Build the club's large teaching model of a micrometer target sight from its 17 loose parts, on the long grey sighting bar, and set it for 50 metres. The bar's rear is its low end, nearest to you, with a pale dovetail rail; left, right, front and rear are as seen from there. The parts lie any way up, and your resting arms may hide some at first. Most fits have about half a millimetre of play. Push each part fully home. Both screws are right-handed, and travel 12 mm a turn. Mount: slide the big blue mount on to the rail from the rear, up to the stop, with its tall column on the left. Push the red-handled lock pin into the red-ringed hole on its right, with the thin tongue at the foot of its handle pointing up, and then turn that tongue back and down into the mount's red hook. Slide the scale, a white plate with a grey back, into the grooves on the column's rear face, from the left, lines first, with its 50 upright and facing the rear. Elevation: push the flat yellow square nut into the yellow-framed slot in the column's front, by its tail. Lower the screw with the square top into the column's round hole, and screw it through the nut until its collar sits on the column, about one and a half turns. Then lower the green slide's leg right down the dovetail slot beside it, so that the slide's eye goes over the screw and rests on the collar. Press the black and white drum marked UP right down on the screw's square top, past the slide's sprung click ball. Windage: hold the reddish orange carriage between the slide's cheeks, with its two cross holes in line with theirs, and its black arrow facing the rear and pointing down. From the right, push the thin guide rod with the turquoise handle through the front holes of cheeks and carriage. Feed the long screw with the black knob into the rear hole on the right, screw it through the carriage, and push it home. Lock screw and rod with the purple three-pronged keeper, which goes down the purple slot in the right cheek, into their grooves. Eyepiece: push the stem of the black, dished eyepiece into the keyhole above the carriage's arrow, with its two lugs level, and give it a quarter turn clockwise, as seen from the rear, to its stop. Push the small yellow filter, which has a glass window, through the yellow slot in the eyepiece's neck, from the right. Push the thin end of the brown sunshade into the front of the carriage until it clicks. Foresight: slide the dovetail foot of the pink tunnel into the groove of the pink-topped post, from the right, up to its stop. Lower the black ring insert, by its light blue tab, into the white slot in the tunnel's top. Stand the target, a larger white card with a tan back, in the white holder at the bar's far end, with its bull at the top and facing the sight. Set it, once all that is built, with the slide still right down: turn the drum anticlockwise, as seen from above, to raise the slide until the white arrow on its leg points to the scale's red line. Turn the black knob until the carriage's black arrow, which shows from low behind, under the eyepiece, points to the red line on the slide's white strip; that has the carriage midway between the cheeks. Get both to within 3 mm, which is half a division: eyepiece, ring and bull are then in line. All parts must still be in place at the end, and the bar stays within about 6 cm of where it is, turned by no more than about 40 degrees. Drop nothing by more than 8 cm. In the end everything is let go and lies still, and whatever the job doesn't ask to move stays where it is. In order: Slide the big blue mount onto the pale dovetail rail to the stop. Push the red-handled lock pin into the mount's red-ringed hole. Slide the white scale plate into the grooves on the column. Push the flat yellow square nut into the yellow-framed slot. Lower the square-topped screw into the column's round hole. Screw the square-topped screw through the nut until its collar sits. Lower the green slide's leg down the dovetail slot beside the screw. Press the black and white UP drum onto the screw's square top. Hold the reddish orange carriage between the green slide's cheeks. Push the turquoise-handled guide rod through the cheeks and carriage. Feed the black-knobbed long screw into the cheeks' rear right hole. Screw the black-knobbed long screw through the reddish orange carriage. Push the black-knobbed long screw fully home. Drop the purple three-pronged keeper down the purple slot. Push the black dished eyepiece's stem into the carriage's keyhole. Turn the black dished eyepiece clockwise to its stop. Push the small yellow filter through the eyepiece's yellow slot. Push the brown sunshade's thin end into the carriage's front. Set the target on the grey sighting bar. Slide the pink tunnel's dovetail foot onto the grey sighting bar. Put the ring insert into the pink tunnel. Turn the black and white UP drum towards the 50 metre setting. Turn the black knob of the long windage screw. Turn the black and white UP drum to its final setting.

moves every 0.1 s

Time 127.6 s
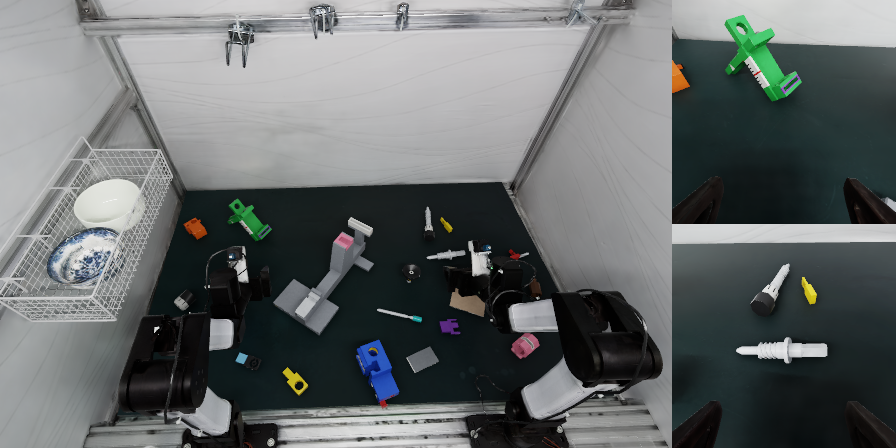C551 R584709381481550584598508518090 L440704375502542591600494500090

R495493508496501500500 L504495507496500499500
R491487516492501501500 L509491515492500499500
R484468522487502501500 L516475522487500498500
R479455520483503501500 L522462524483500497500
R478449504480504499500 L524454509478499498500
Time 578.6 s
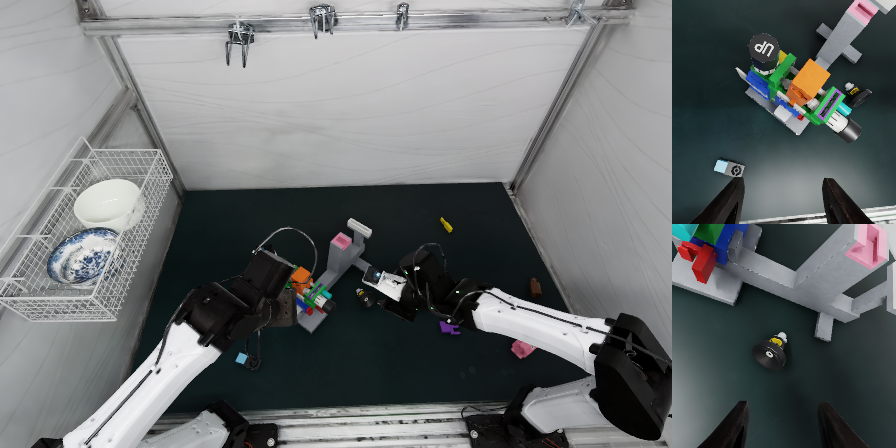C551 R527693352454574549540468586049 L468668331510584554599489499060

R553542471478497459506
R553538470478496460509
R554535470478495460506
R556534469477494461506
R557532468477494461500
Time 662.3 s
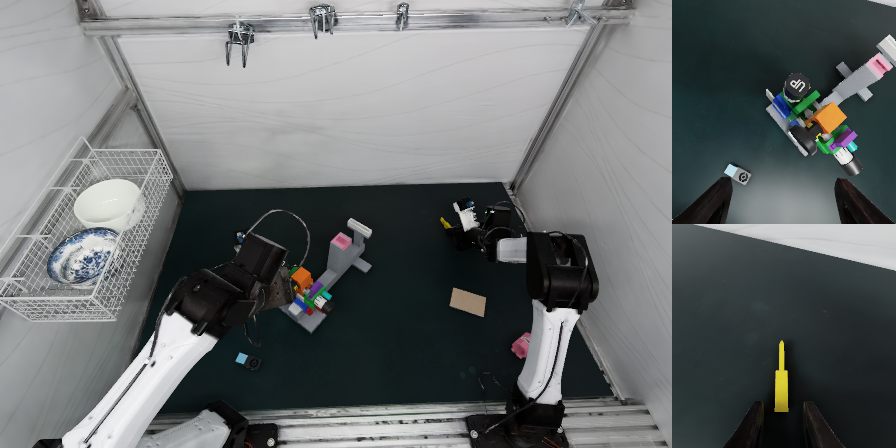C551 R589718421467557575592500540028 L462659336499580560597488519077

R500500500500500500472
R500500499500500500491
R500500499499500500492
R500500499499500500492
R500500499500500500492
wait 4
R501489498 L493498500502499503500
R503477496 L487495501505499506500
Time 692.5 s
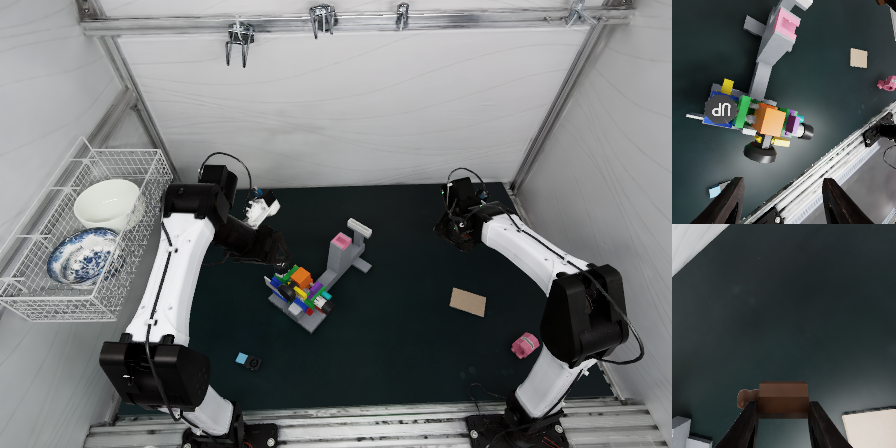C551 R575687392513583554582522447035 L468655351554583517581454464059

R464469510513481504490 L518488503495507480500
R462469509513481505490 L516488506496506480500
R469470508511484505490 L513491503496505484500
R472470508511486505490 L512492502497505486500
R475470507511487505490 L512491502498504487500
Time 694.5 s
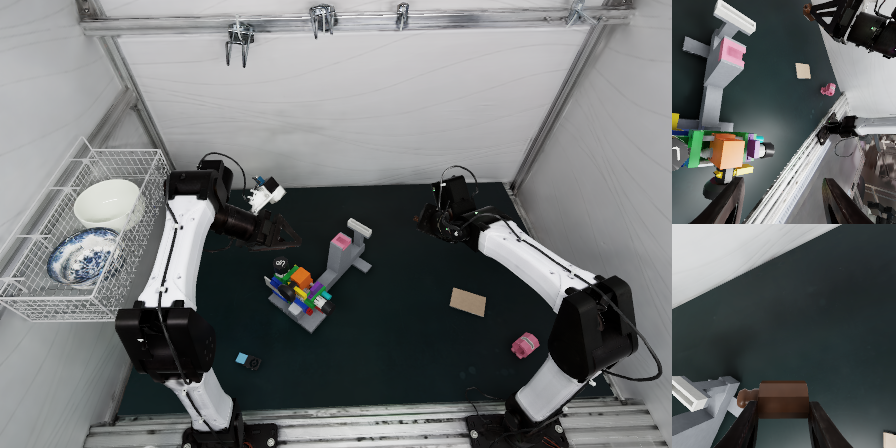C551 R558676394491573568592531478035 L475650356577563508560431460059

R499499502
hold
R501500502
R502500502
R502500502
R501500502
hold
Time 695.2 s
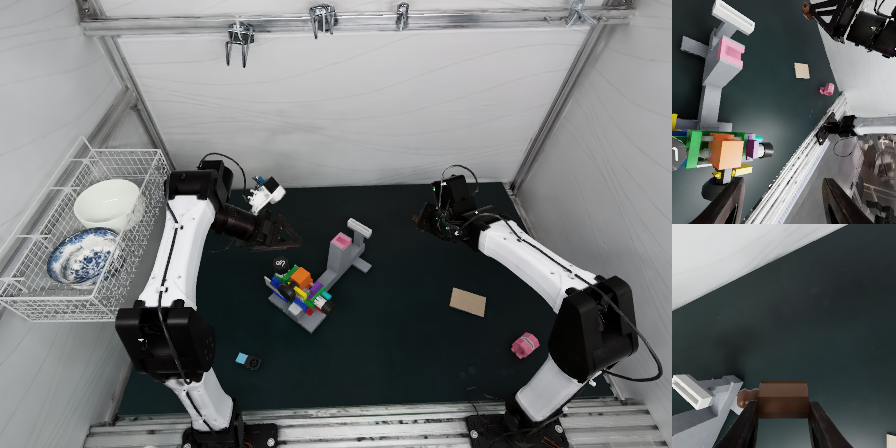C551 R557675394489572568592533480035 L475650356578562508560430460059

hold
R501504500
R501505499
R487500498502494499490 L505503501498501499500
R473495497505487498490 L511505502497502497500
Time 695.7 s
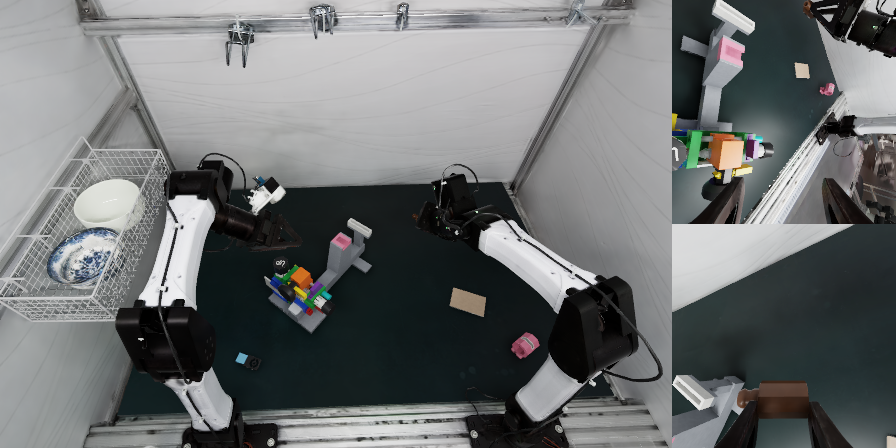C551 R556675394489572569593532482035 L475651357578562508560430461059

R460491495508480498490 L511504502497502497500
R452488493510476498490 L509502501499501497500
R452487491512476498490 L507499500
R454486489512476498490 L506499499
R454484487514476498490 L505499498
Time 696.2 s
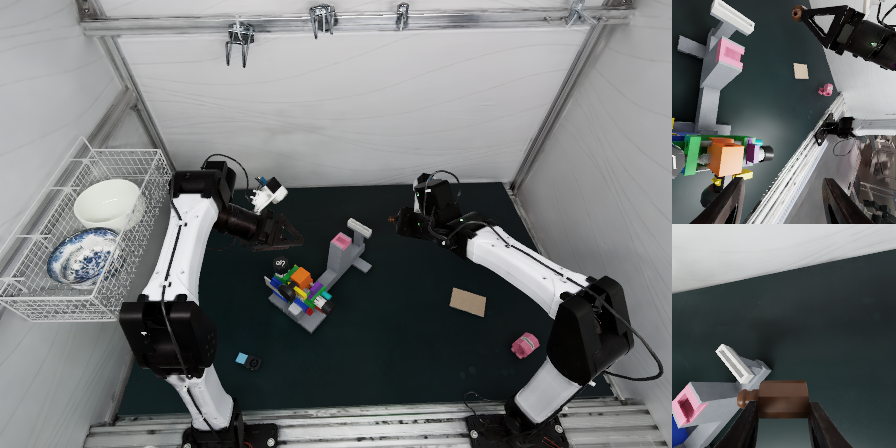C551 R539672392472566570595529511035 L476652358579561507558429461059

R454480486515476499490 L505499497
R455478483516476500490 L505499497
R455477482517476500490 L503498498
R456476480517476500490 L501497499
R456476478518476501490 L500497499
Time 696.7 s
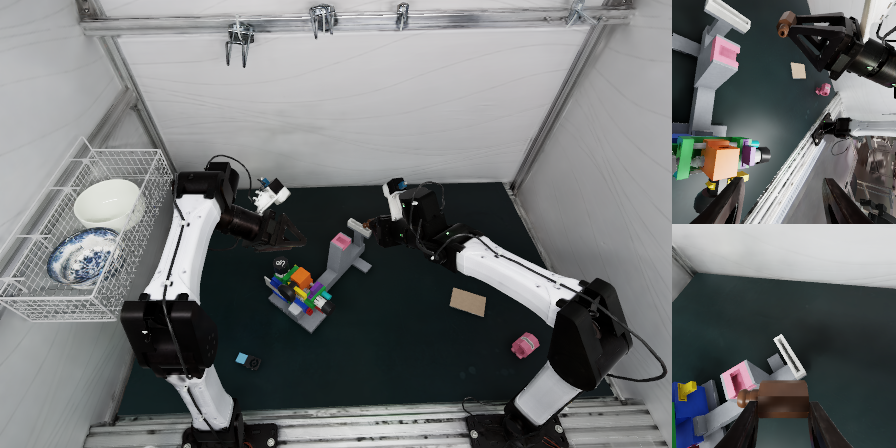C551 R522669386454556569588522541035 L478652358580560505557427462059

R457478475518476501490 L500498499
R458478473518476501490 L500498499
R458478472519476501490 L500498499
R459478471520476502490 L500498498
R461479468520477502490 L500498498
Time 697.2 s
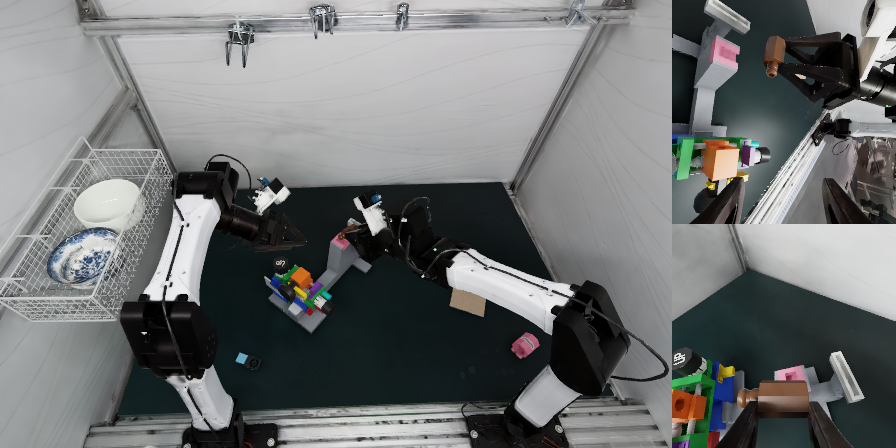C551 R508666378437547563575512565035 L478652358580560506557428462059

R462479466520477503490 L500499499
R464477464521478504490
R468476465520479504490
R476478472517484504490
R481477475515486505490
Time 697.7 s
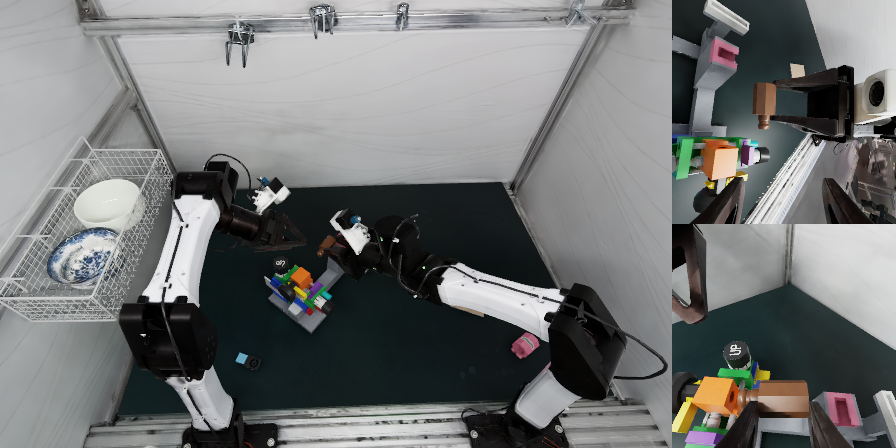C551 R494664366422535552555497584035 L478651357580560506557428461059

R485480477513488505490
R487482477511489504490
R489483478510490504490
R491484480509491504490
R495486484507493504490
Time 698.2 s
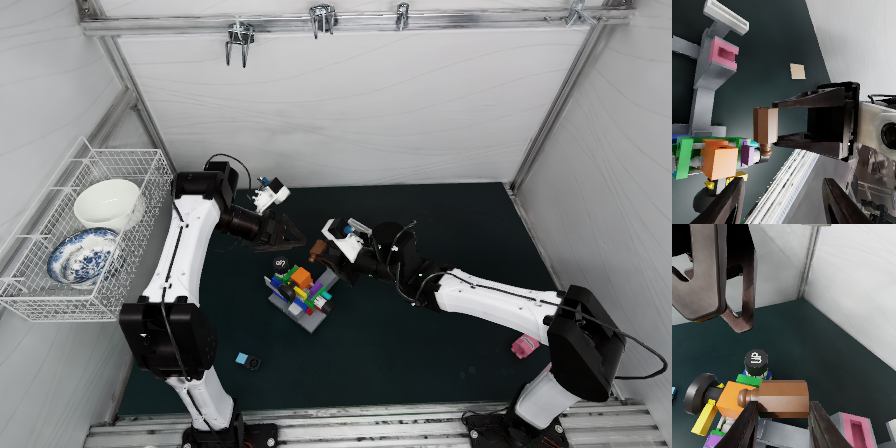C551 R490662361417529547546489588035 L478651357580560506557428461059

R495486485506494504490
R495486485506494504490
R495486483506494504490
R495486482506494504490
R497487484505494504490
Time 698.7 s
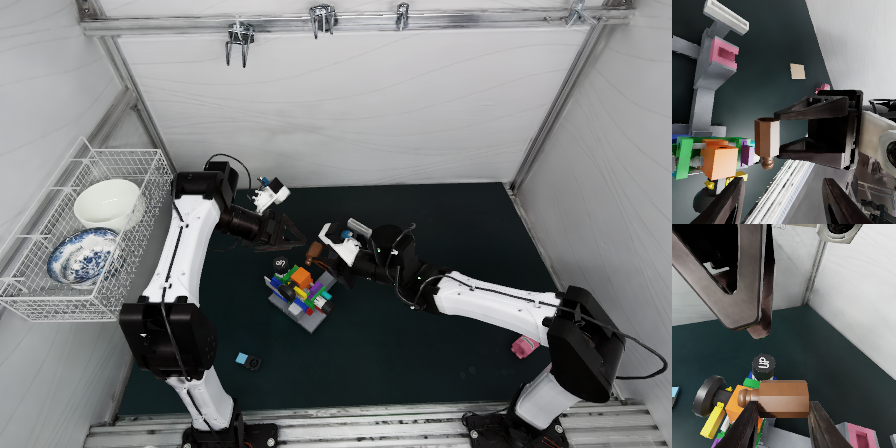C551 R488661359415527545543485589035 L478651357580560506557428461059

R498487487504495504490
R500488489503496503490
R500489490503497503490
R501489490502497503490
R501489490502497503490
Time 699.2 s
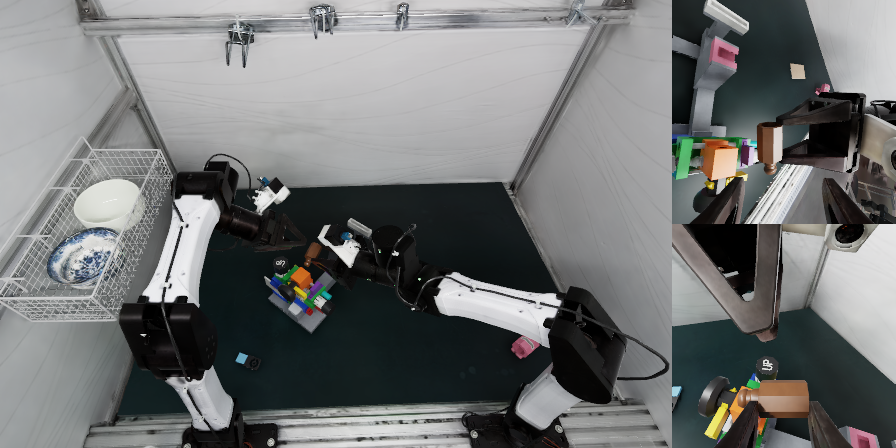C551 R488659357414525544541484590035 L478651357580560506557428461059

R500490491502498503490
R499494494
R499500498
R500503500
R501504501
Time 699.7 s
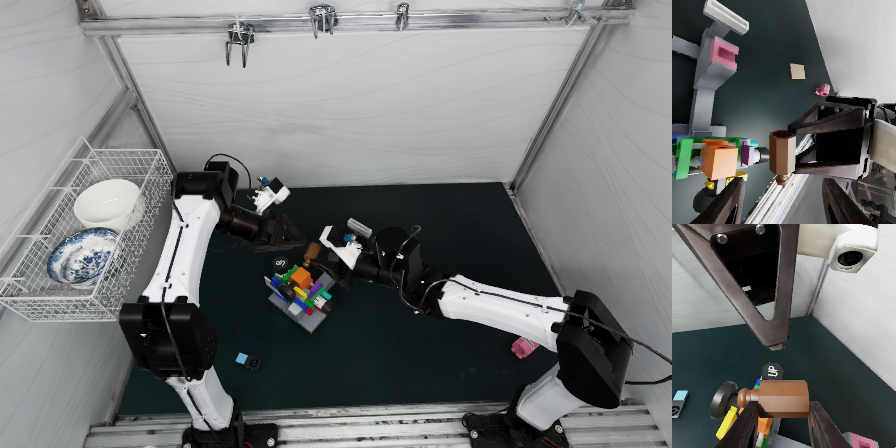C551 R488657355412522543540483590035 L478651357580560506557428461059

R501503501
R500502501
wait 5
L502503501
L505506501
L507508501
L508508502500500500500
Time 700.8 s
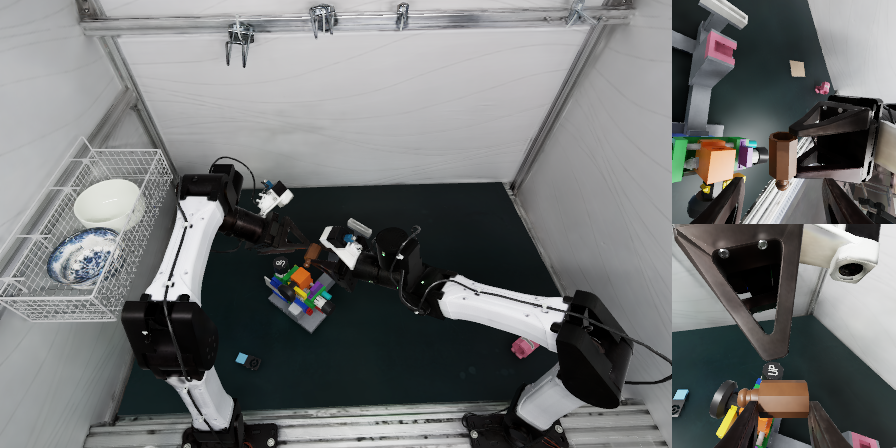C551 R488657355412522543540483590035 L479654357580560504557427462059

L507505503
L507504504
L507504503
L507503503503500500500
L504500502504499500500
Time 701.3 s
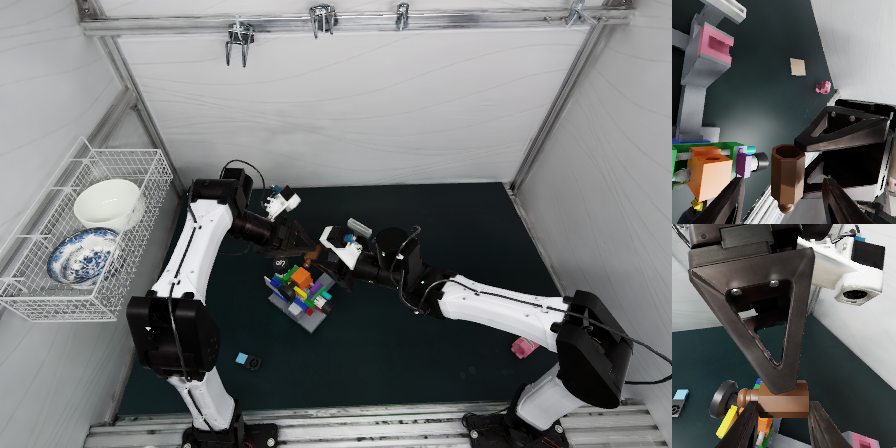C551 R488657355412522543540483590035 L483657357580560502556426463059

L504499502504499500500
L504499502504499501500
L504497501504499501500
L505497501505499501500
L504499501504499501500
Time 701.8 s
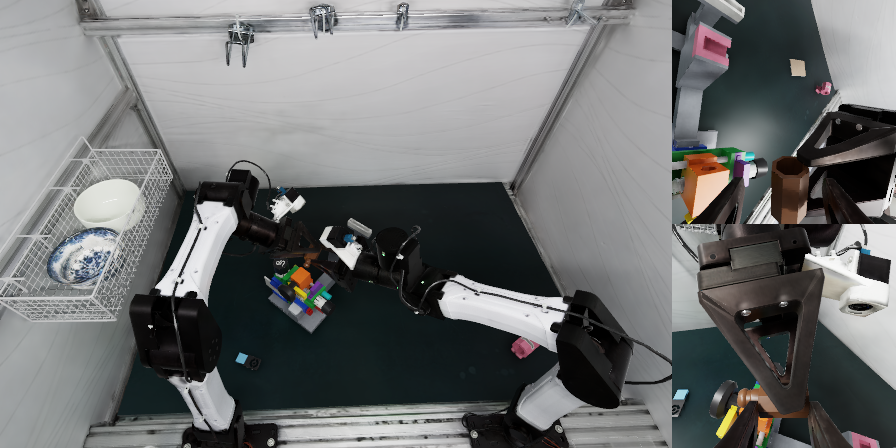C551 R488657355412522543540483590035 L485660358580560502556426464059

L502498500505499501500
L500495501505499501500
L499494501505499501500
L498493500505499501500
L498493500505499501500
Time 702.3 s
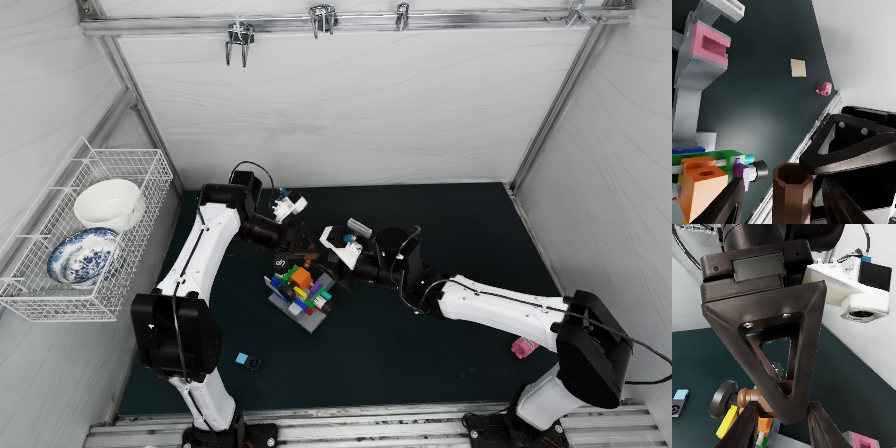C551 R488657355412522543540483590035 L486660358580560502556426464059

L498493500505499501500
L499494500504499501500
L499496500
hold
hold
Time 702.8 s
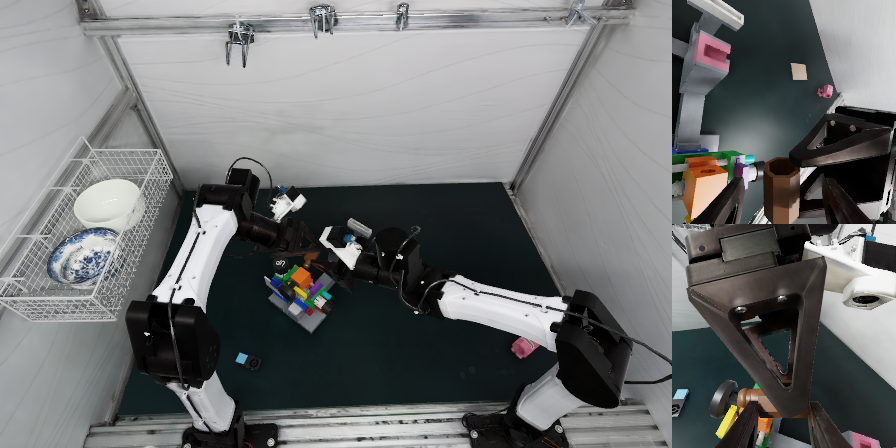C551 R488657355412522542540483590035 L485658358580560505557428461059

hold
L500501500500500500460
L500501500500500500460
L500501500500500500473
L500500500500501499488
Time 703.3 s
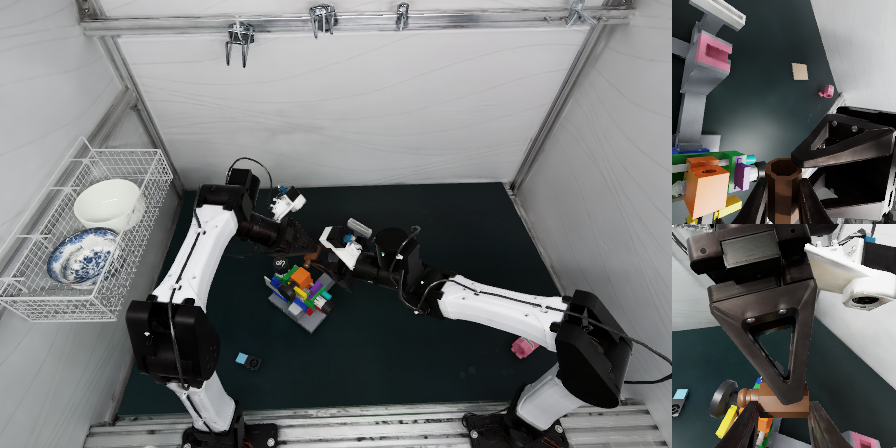C551 R488657355412522542540483590035 L485659358579561505558428461024

L500500500500500499489
L500500500500500499489
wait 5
R500498501
R500498501
R500498501
R500498501
R500498501
R500498501
R500498501
R500498501
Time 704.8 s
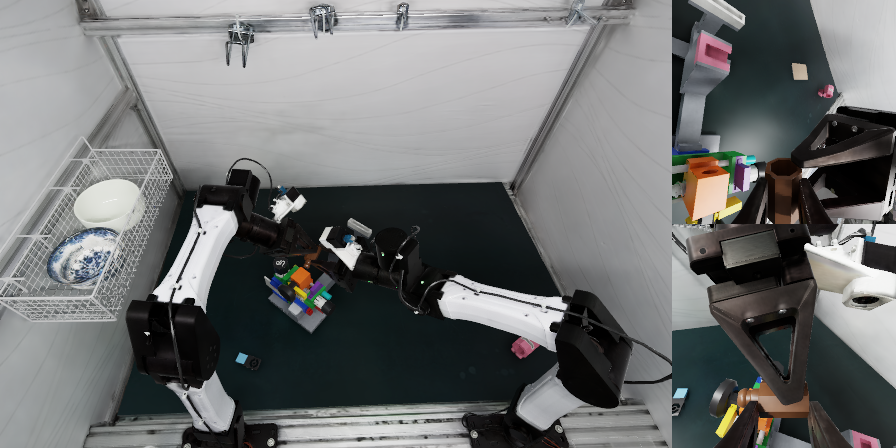C551 R488658355412523543540483590035 L485659358580560505557428461024

R500498501500500501531
R500498501500500501531
R500499500500500500520
R501503499
R501505499
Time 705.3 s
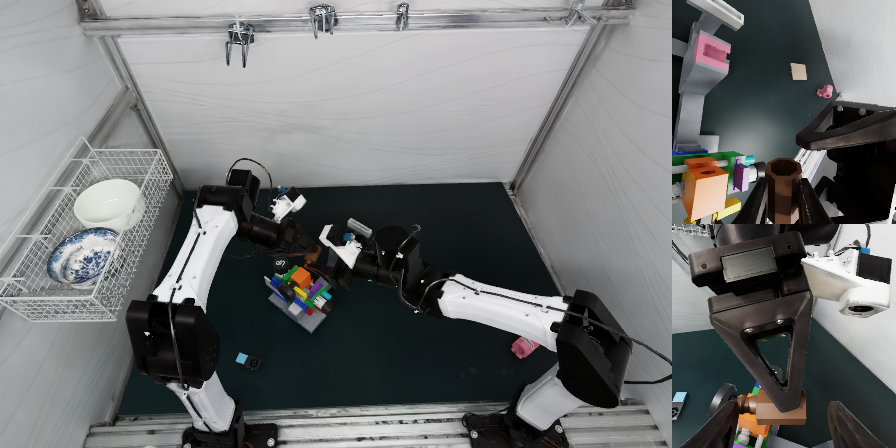C551 R487656355412521543540483590064 L485659358580560505557427461024

R501505499
R509503496
R517501493
R529498486 L492495500
R540493480 L485490501501499501490
R532491482 L486490500
R527506479499500496500 L489498507503502504490
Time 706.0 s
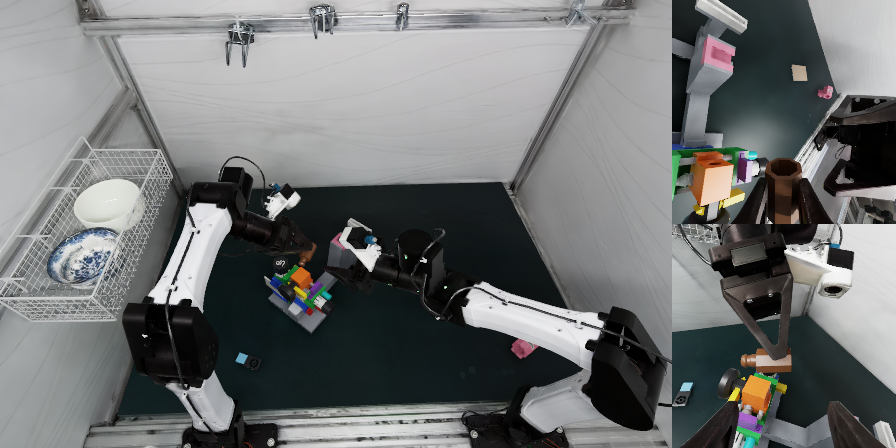C551 R496653352413520544541483589064 L483657358580560507557428461024

R523526476497500490500 L495510511504506506490
R522538476495501487500 L496515514504506508490
R521541478496502484500 L501524517504507510490
R519541478497502483500 L506528518503508512490
R517541480497502484500 L508526517504508511490
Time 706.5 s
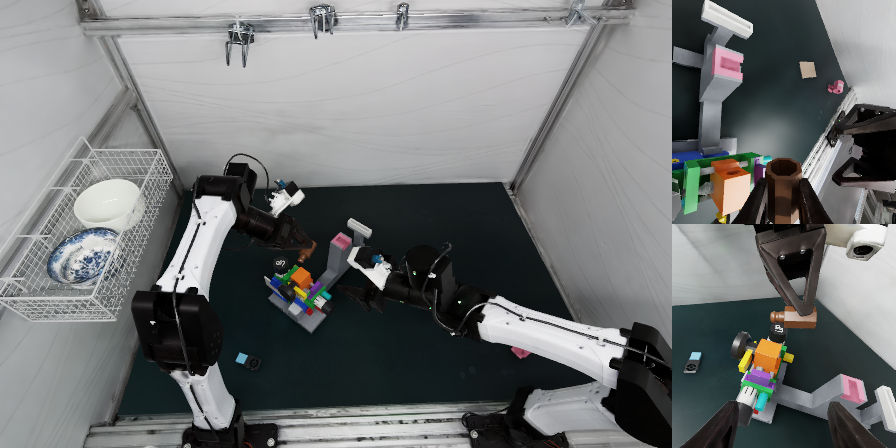C551 R504663345417533544540481590064 L483660362576565504558434452024

R520544481497503482500 L512528518504509511490
R522545481498503481500 L513530519504509512490
R519536484499502484500 L510524517503506510490
R518530485500501486500 L509525516502506511490
R517525487500501488500 L508526515502505511490
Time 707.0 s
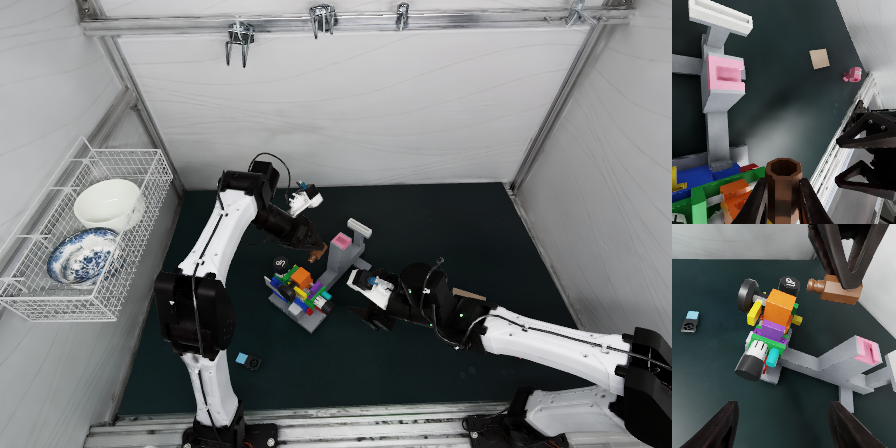C551 R508675340425547546539476589064 L489667366570571499559441445024

R514519489500501491500 L508529515501505512490
R511513491500500494500 L507533512499505513490
R508509494500500496500 L502527510499503510490
R507507494500499496500 L497525508499502510490
R507507493500499497500 L494523506499501509490
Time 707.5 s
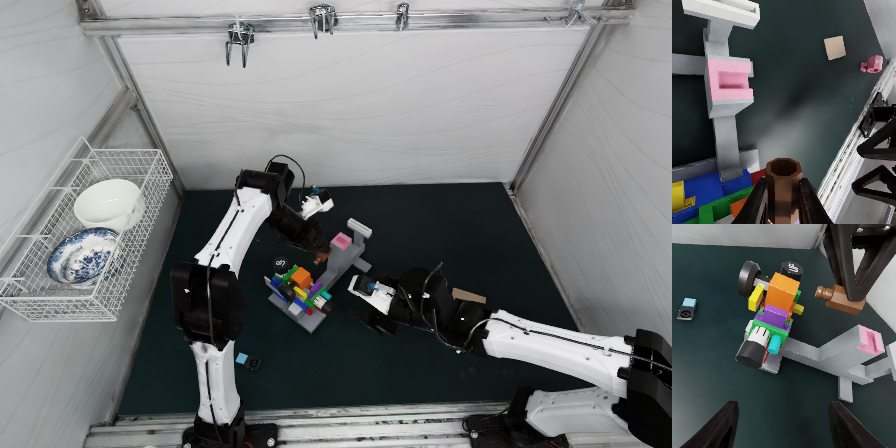C551 R510678339427550547539474588064 L491673369564577495561446442024

R506506493500499497500 L494524505498502509490
R505505494 L496523505497502508490
R502503497 L495523503497502508490
R501503498 L493520501497501507490
R501502499 L492518500497501506490
